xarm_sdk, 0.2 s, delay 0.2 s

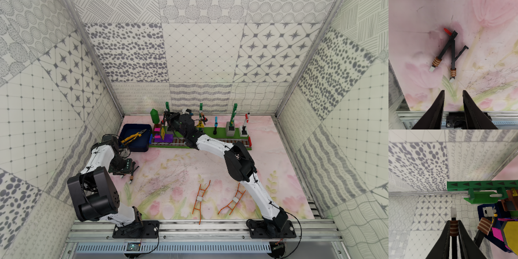R 518 199 237, 75 66 0, 0 0 -100, 15. L 241 394 87, 5 -3 -100, 8 -100 3, 33. Camera -135 44 878, 64 0 -76, 0 -100 0
right.set_servo_cartesian([518.2, 198.6, 237.3, -89.7, 0.0, -48.4])
right.set_gripper_position(141)
left.set_servo_cartesian([241.0, 394.1, 86.8, 178.1, -2.8, 4.8])
left.set_gripper_position(308)

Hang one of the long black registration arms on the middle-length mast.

right.set_servo_cartesian([530.9, 196.0, 240.2, -89.1, -0.1, -48.6])
right.set_gripper_position(0)
left.set_servo_cartesian([240.9, 394.1, 86.8, 178.1, -2.7, 4.8])
left.set_gripper_position(302)
